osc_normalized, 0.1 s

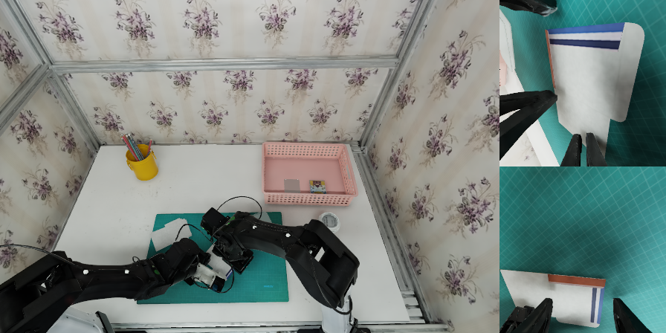R 223 -22 29, 7 10 -99, -60 -79 -12, 55. L 237 58 21, 54 -42 -73, -57 44 -69, 3. Camera -115 -77 881, 64 0 -76, -1 -100 0

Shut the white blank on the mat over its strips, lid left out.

[0.000, -0.002, 0.000, 0.000, 0.000, 0.000, -0.29, -0.002, -0.001, 0.002, 0.000, 0.000, 0.000, 0.94]
